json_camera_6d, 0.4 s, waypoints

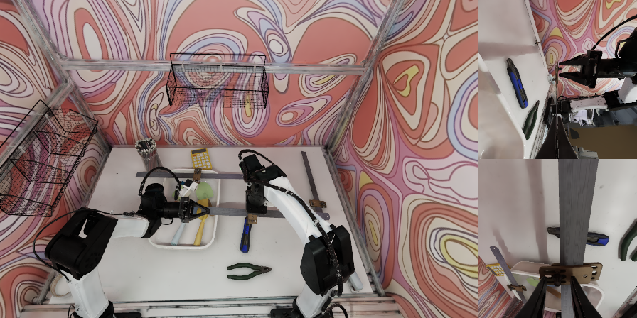R 49 170 836, -11 50 86, -3 86 -50, 32. L -115 185 830, 99 6 9, 11 -49 -86, 2. Camera 910, 3 -64 -76
{"right": {"position": [0.049, 0.170, 0.836], "rotation": [0.994, 0.081, 0.076, -0.032, 0.865, -0.501], "gripper": 0.032}, "left": {"position": [-0.115, 0.185, 0.830], "rotation": [0.003, -0.870, 0.493, 0.109, -0.490, -0.865], "gripper": 0.002}}

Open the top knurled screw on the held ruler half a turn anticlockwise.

{"right": {"position": [0.052, 0.168, 0.836], "rotation": [0.994, 0.090, 0.069, -0.044, 0.864, -0.501], "gripper": 0.000}, "left": {"position": [-0.115, 0.185, 0.830], "rotation": [0.003, -0.870, 0.494, 0.109, -0.490, -0.865], "gripper": 0.000}}
